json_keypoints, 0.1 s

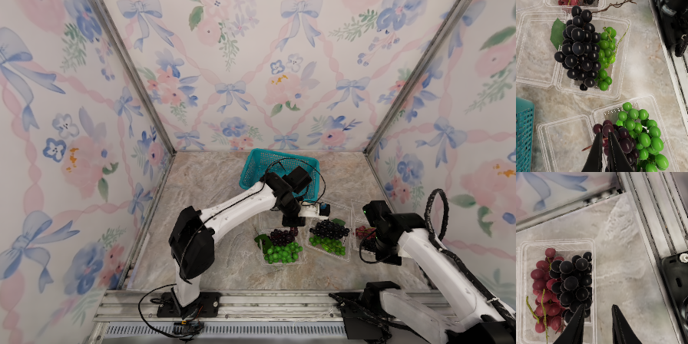R 138 -379 117, -3 -48 -88, -94 31 -14, 24. L 229 -85 168, -11 -51 -85, -98 21 0, 6. Camera -49 74 797, 63 0 -78, 0 -100 0
{"right": {"points": [141.7, -322.0, 222.6, 158.5, -386.0, 120.1, 117.1, -372.1, 114.1]}, "left": {"points": [241.7, -23.8, 270.3, 215.8, -82.2, 167.8, 241.3, -87.7, 167.9]}}

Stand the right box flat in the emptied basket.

{"right": {"points": [141.6, -318.8, 222.4, 159.4, -380.0, 118.5, 119.5, -366.5, 112.4]}, "left": {"points": [241.6, 20.5, 282.3, 230.0, -39.3, 178.3, 250.7, -40.2, 178.6]}}
